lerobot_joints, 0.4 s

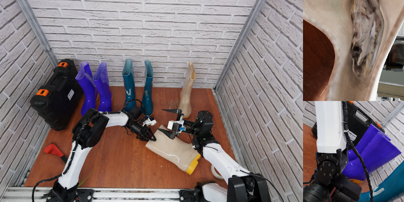R joints 8 67 31 30 -63 -46, 281 -116 258, 33 94 -5, 73 -22 65, 90. L joints -34 135 87 -29 73 -13, 276 -79 55, -49 -83 -27, -15 -22 96, 35. Camera -111 -42 868, 64 -3 -77, 0 -100 4
{"right_j1.pos": 8.1, "right_j2.pos": 67.2, "right_j3.pos": 31.4, "right_j4.pos": 30.4, "right_j5.pos": -63.0, "right_j6.pos": -46.1, "right_grip.pos": 96, "left_j1.pos": -34.1, "left_j2.pos": 134.7, "left_j3.pos": 87.4, "left_j4.pos": -28.7, "left_j5.pos": 73.5, "left_j6.pos": -13.1, "left_grip.pos": 37}

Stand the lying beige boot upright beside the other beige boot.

{"right_j1.pos": 8.1, "right_j2.pos": 67.2, "right_j3.pos": 31.4, "right_j4.pos": 30.4, "right_j5.pos": -63.0, "right_j6.pos": -46.1, "right_grip.pos": 96, "left_j1.pos": -34.2, "left_j2.pos": 133.4, "left_j3.pos": 88.2, "left_j4.pos": -31.0, "left_j5.pos": 71.6, "left_j6.pos": -14.0, "left_grip.pos": 0}
